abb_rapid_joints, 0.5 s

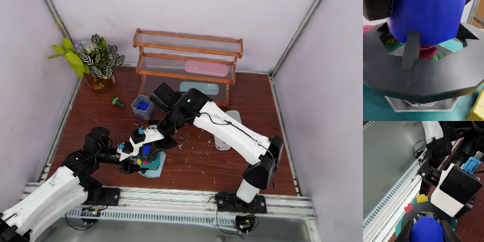R joints 59 97 104 -75 -41 -60, 108 65 280, -40 59 -70, 82 57 0, 30. L joints -28 35 19 -14 57 26, 107 83 177, 1 -96 -28, -100 -1 0, 58. Camera -135 -40 883, 51 0 -86, 4 -100 2
T_ROB_R: MoveAbsJ [58.7,97.3,104.0,-74.7,-41.0,-59.7], vmax, fine, tool0;
T_ROB_R: g_MoveTo 29.5;
T_ROB_L: MoveAbsJ [-27.6,35.4,19.5,-14.2,57.3,26.3], vmax, fine, tool0;
T_ROB_L: g_MoveTo 58.2;

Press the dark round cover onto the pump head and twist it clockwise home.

T_ROB_R: MoveAbsJ [58.7,97.3,104.0,-74.6,-41.0,-59.7], vmax, fine, tool0;
T_ROB_R: g_MoveTo 0.0;
T_ROB_L: MoveAbsJ [-27.5,34.9,22.4,-17.7,57.5,26.3], vmax, fine, tool0;
T_ROB_L: g_MoveTo 17.6;
